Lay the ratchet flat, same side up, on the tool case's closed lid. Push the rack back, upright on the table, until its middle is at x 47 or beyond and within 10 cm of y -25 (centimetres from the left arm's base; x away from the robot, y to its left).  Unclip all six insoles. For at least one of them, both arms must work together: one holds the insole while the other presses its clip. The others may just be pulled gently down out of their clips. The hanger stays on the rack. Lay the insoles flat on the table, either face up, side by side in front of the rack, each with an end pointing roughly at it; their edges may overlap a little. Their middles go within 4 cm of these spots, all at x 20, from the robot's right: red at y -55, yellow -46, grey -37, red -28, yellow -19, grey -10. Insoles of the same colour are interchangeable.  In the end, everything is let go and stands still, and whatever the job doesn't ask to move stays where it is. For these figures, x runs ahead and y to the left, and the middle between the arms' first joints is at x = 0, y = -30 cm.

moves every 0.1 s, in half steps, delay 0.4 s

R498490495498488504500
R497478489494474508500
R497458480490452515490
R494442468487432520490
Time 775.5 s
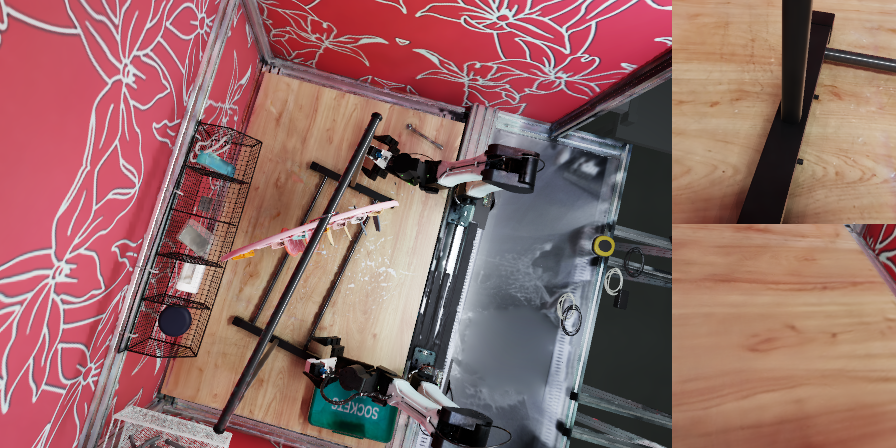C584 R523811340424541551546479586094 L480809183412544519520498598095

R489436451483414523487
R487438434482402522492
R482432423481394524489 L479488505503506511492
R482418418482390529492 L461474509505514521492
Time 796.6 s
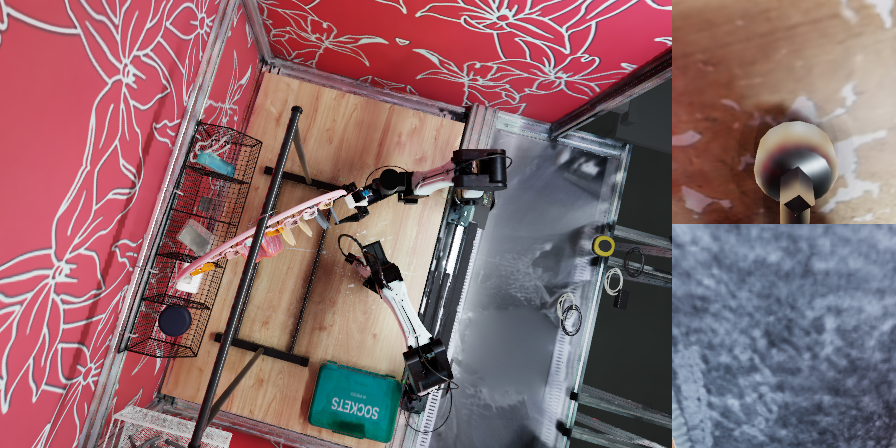C584 R497787286410503457457497590062 L535828241501600498551501586032

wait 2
L499500497500500500495
L499500497500500500495
L499500497500500500492
L500500496500500500492
L501500494498500499492
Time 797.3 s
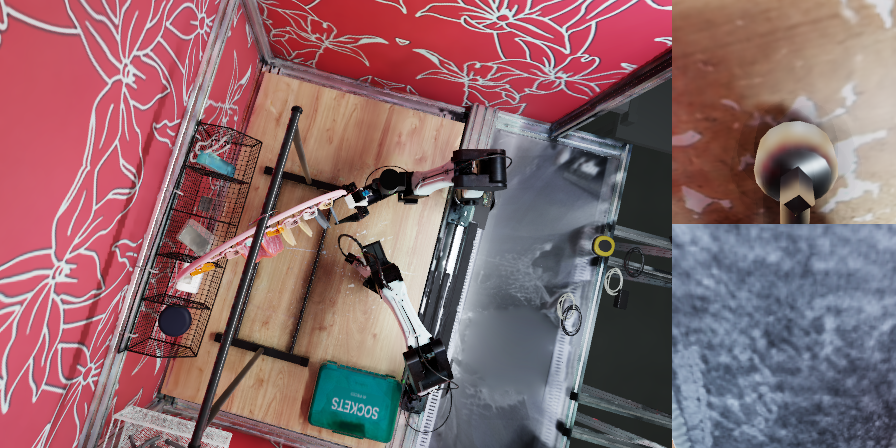C584 R497787286410503457457497590062 L535828242501600499551501586030

L501500494498500499492
L503500495498500499492
L501500494498500499493
L502500496498500499495
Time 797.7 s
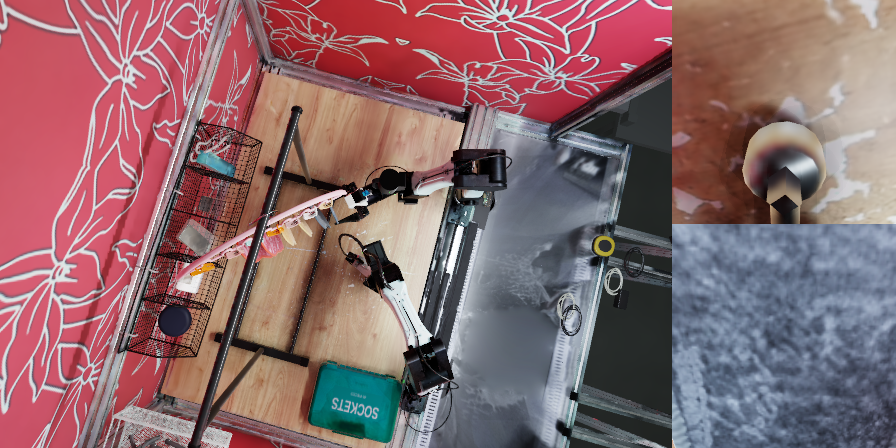C584 R497787286410503457457497590062 L535828242501600499551500586019

L502500496498500499495
L502500496498500499495
L502500496498500499495
L500500496498500499495
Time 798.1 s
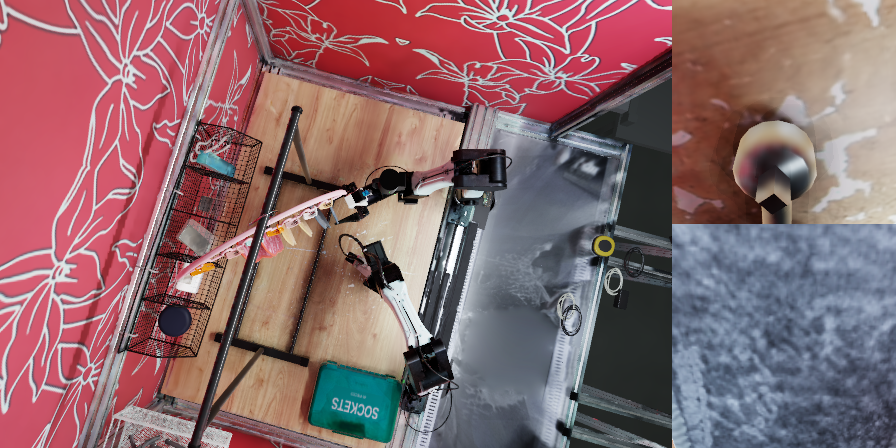C584 R497787286410503457457497590062 L535828242501600499551500586009

R502514501 L500474491498500499506
R502526501 L498446486
R522538509502500492500 L487406455
R543546518501500485500 L474368432
R576546515506508467500 L453358405512500504500
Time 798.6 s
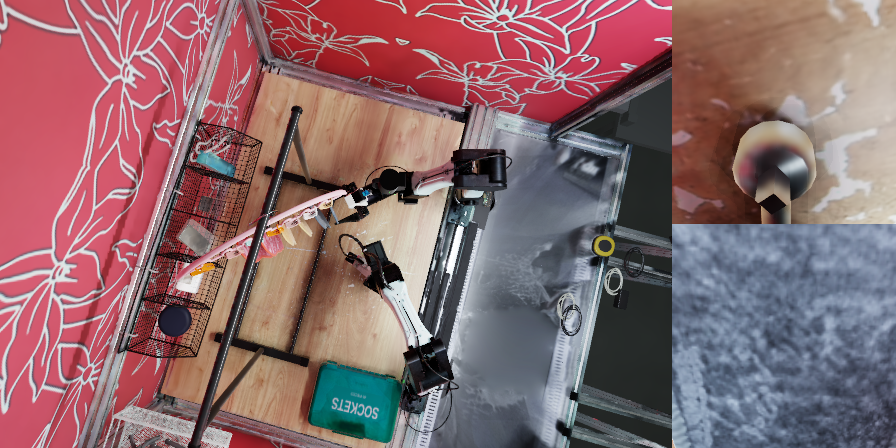C584 R497787286410502457457497590062 L535828242501600499551500586009

R597540505511514454500 L442370382513502505500
R611536486519524438500 L444406358509506505500
R617558471526532421500 L448434344504508502500
R614600442526538398500 L453452344502508501500
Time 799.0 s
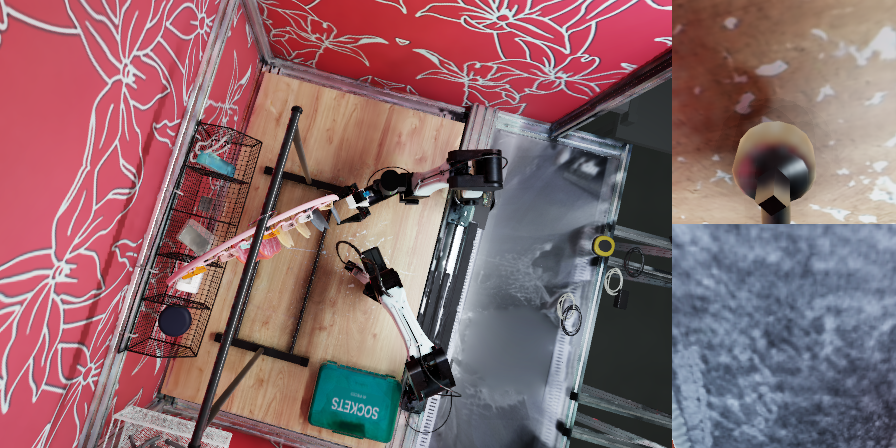C584 R501793287410508457457500590062 L532817231503600494549503587009

R607626434526544385500 L452454346505506503500
R586628417523546388500 L458460347506502505500
R574618415522548398500 L463466345508498506500
R557604408518548410500 L472474343505494507500
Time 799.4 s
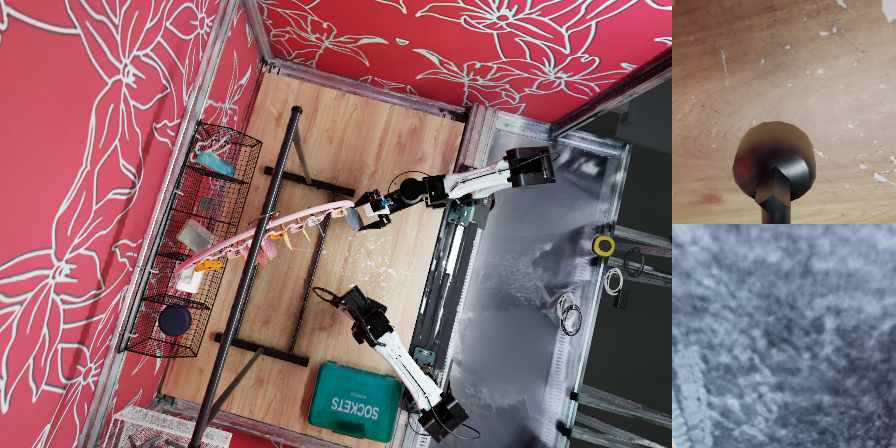C584 R517788277411529464464503593062 L523806205504600496544502590009

R548586399512546421500 L472480343505492507500
R541566391506544429500 L473486344504492509500
R541556384501540433500 L472490343503492511500
R544554381501536433500 L471518374502498513500
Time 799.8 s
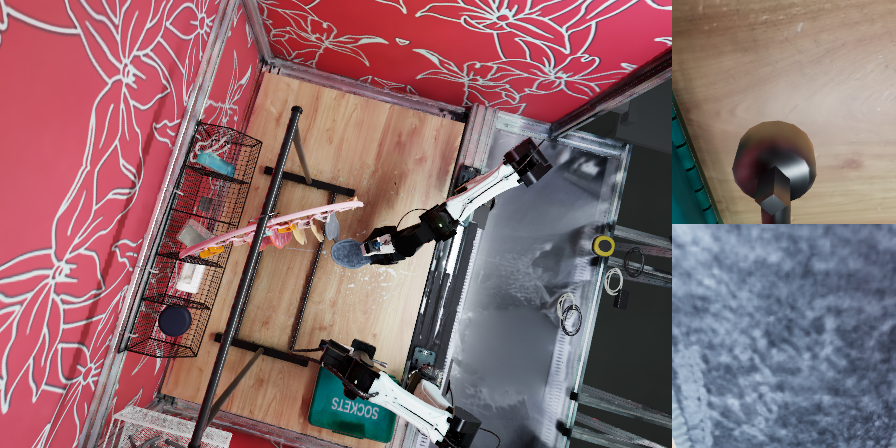C584 R526802252434572477477510597062 L517803178506600498533500594009

R550554375500532430500 L469544405502506513500
R555556373502530427500 L465550450500512513500
R559556375503528425500 L460538477501514516500
R560562407507522431500 L456514488498510521500
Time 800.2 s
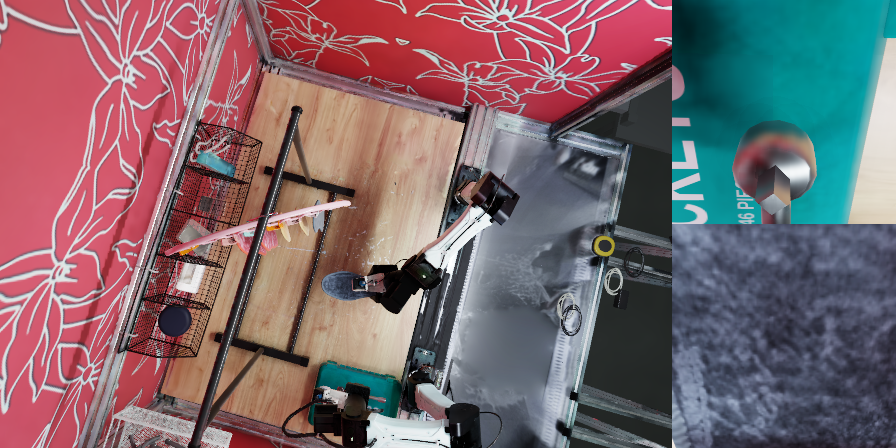C584 R528809226456588484497516599062 L516804150507600500517499599009

R561568439509518439500 L460502490499506520500
R558570492515512454500 L465500493500504518500
R549566519516508465500 L470498493499502515500
R541550535516506474500 L471498494499502515520
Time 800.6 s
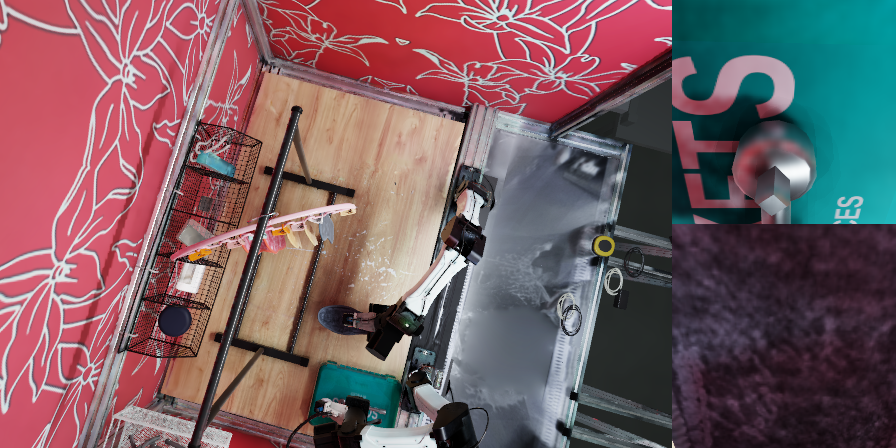C584 R528815197479596480513523596062 L516813145509600500521498598009

R529536531514502482500 L471496494500502513520
R522530527512502486500 L471496494500502513513
R500500500500500500500 L500500500500500500500
hold
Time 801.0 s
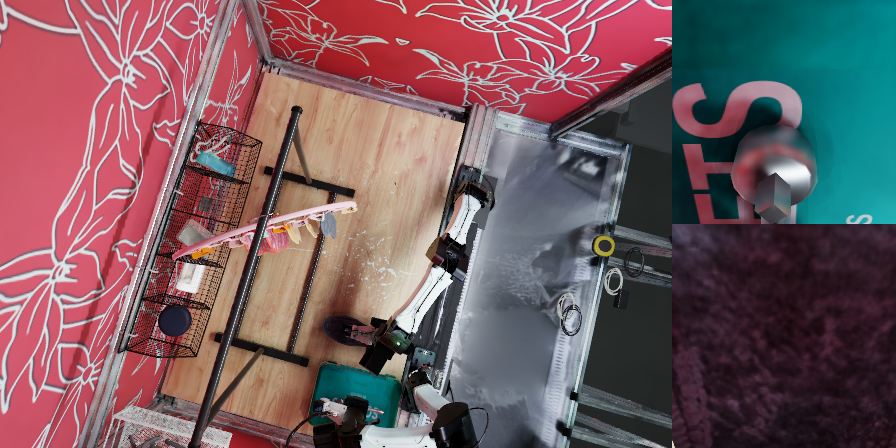C584 R533823193492598482521519596062 L515813146508600501522497597015

hold
R504502509
R507504513506500497500
R507504513506500497500
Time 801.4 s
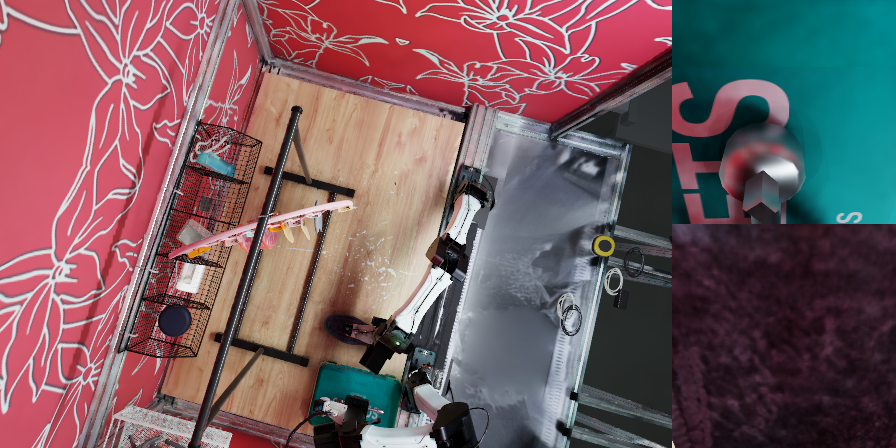C584 R533823192492598481522521595062 L516813146508600501523497597028

R508504511506500497500
R506504510
R503504506
R502506505
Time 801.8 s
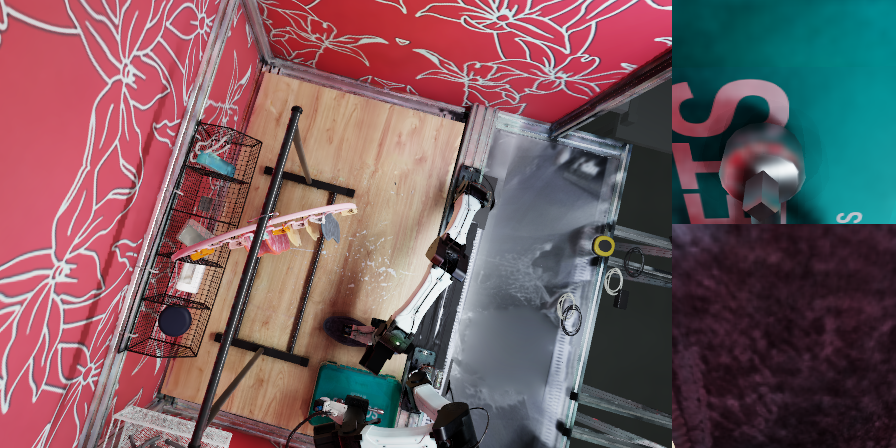C584 R533823192492598480522521595062 L516813146508600501523497597028

R501506503
R502508501
R500508500
R500506500
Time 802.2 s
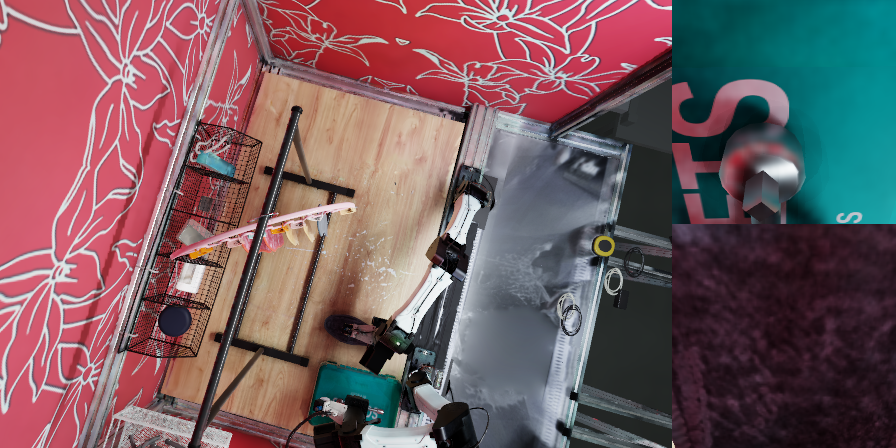C584 R533822193493598482522519596062 L516813146508600501523497597028

R499504502
hold
R498496499
hold
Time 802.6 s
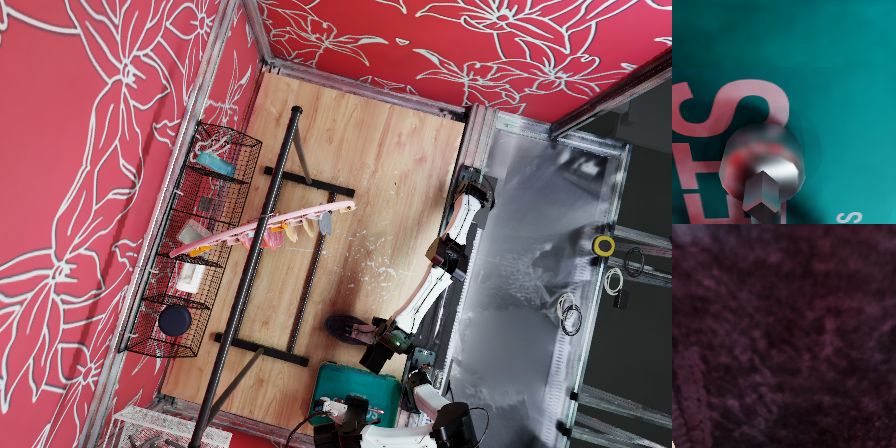C584 R534823193494598483522518596062 L516813146508600501523497597028

R498496499
R498496499
hold
hold
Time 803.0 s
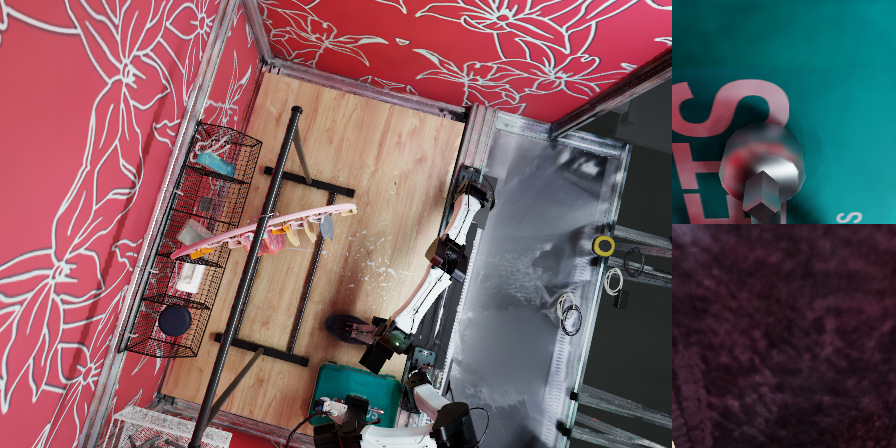C584 R534824193494598483522518596062 L516813146508600501523497597028

hold
hold
hold
hold
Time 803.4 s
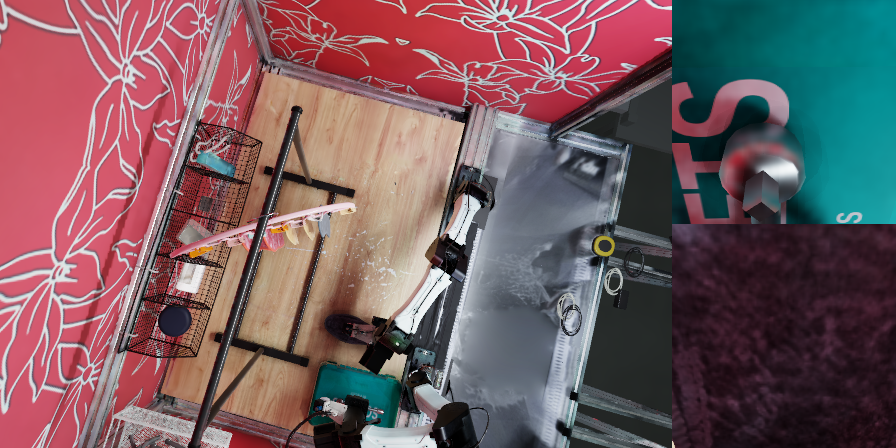C584 R534824193494598483522518596062 L516813146508600501523497597028

hold
hold
hold
hold
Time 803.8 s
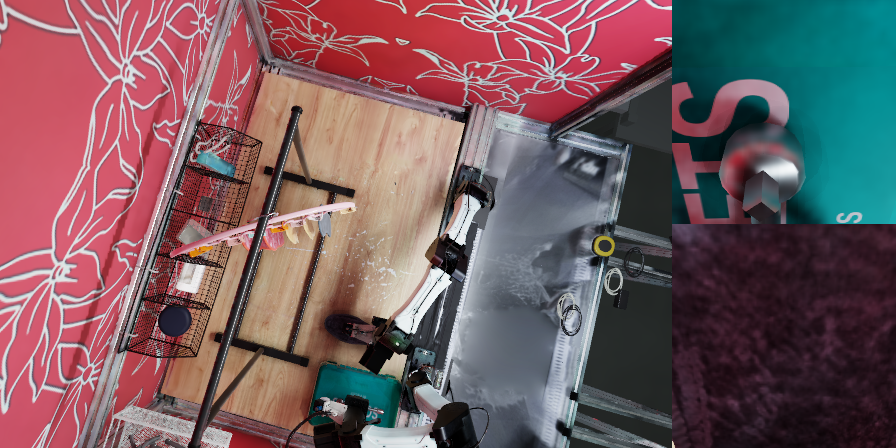C584 R534824193494598483522518596062 L516813146508600501523497597028

hold
hold
hold
hold
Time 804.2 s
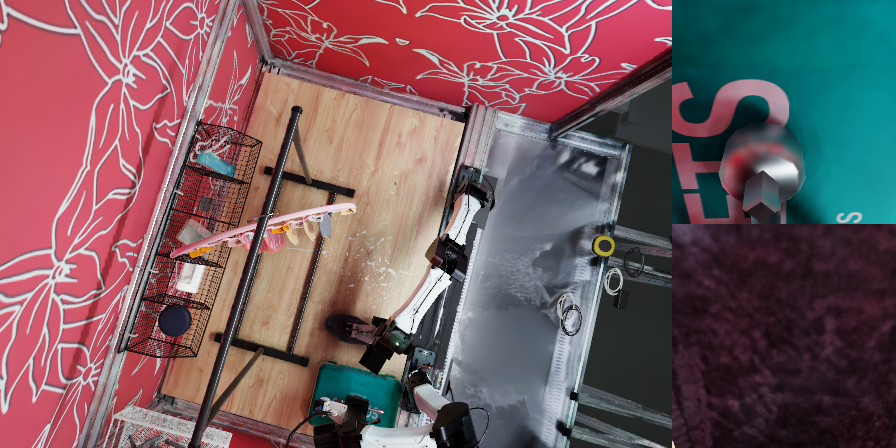C584 R534824193494598483522518596062 L516813146508600501523497597028

hold
R507506508502500496500 L498484499499500502517
R515516519508500493500 L498466499499500502517
R519520528512500490500 L492438498498500508521
R525520534514500487500 L481408497499500515512
R521518529513500489500 L472402497498500521513
R517518523510500489500 L476408499500500522507
R513516518506500492500 L487438502501500516500
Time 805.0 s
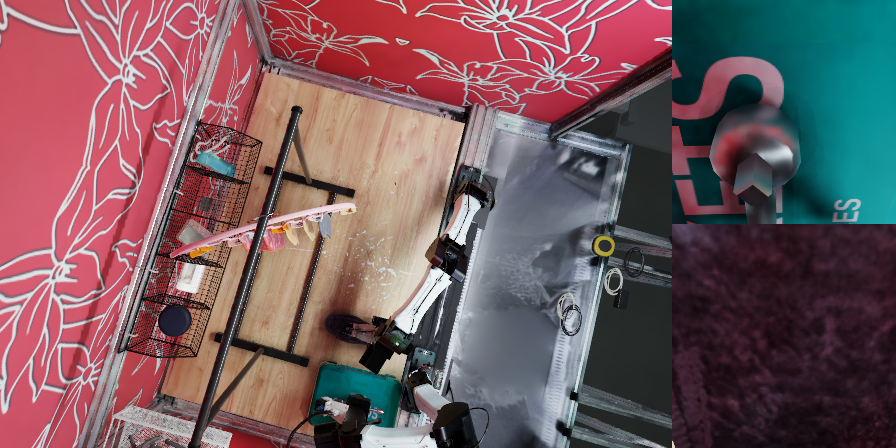C584 R534825194495599484522516596062 L518812146512599501523496597050

R512516515505500494500 L489458503501500512500
R510516515505500494514 L487470502501500512500
R508510511503500495513 L481472501502500514500
R509506509503500495508 L479472501501500516500
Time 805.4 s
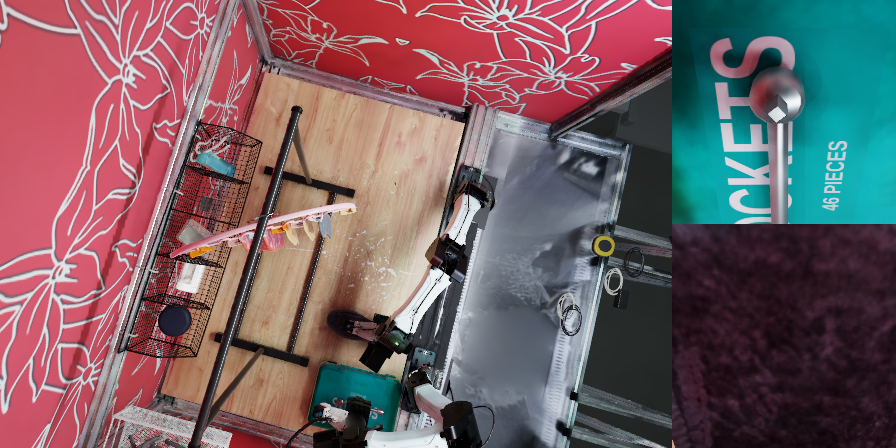C584 R535826196497599488523513597062 L516802145507600499523499597062

R510508512505500494500 L477472501501500516500
R510508512505500494500 L479474501501500516500
R510508512503500495500 L486482502501500512500
R508482511 L492494503502500505500
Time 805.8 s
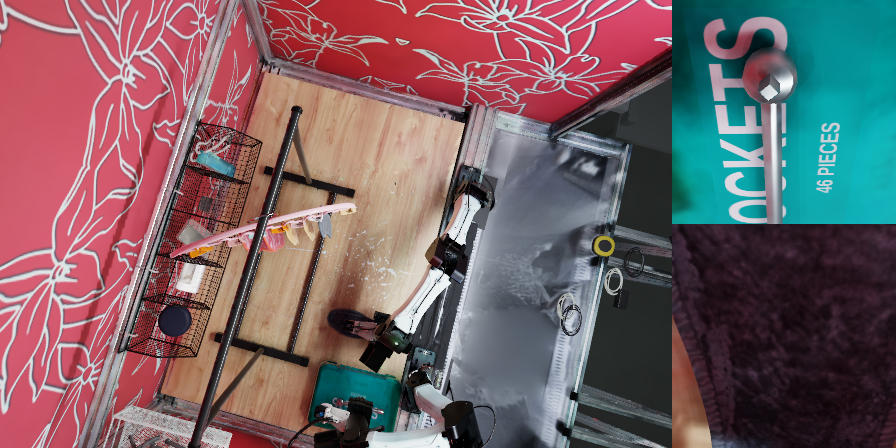C584 R535827196497599487523513597074 L517801145508600500523498597062

R504456509501498498500 L495500502
R493430548502494517500 L496500500
R476408580500490538500 L496500500
R462402620502488560505
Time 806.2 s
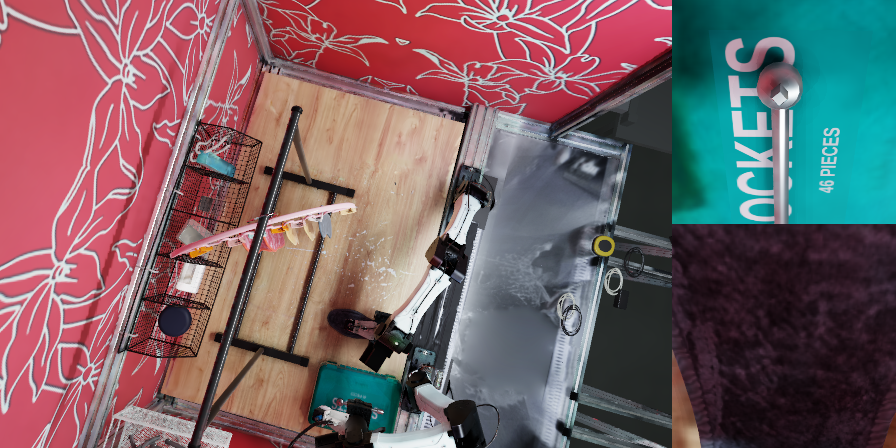C584 R536827197498599489523511597074 L515798145502600499523500597062

R432392625495484579505
R410398620491482590506
R404408619494482594500
R403410616496482595505
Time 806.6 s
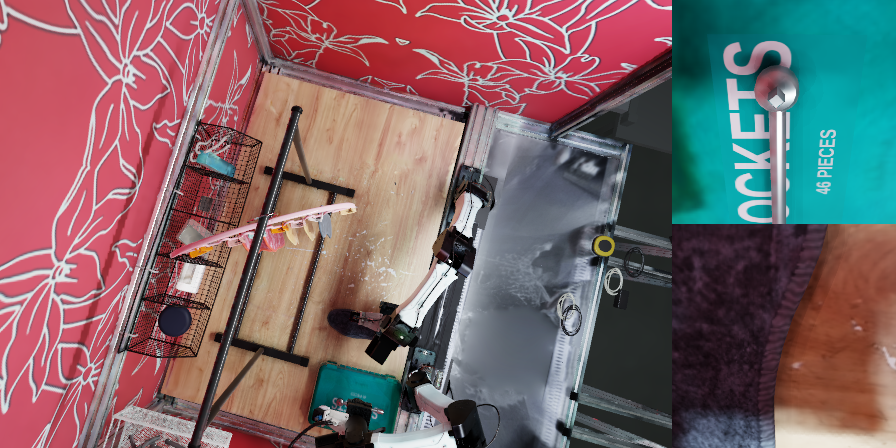C584 R541820212494600497518504598076 L514797146501600500523500597062

R403406616496482595500
R405396617497482596505
R407390618498482598500
R411384618498480598505
